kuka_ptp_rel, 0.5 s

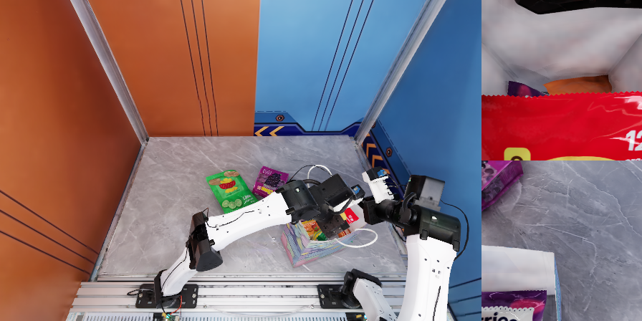R joints -23 50 67 -71 -26 -30, 211 -314 262, 66 19 -73, 28 -96 0, 2. L joints -72 125 136 -61 0 -1, 171 -222 246, 21 -60 -77, -94 -33 0, 74. Camera -138 51 879, 64 1 -77, 0 -100 -1

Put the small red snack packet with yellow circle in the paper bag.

R: GRIP(0.0)
L: PTP_REL {A1 -0.15, A2 -0.09, A3 -0.28, A4 0.13, A5 -0.19, A6 -0.22}
L: GRIP(71.3)
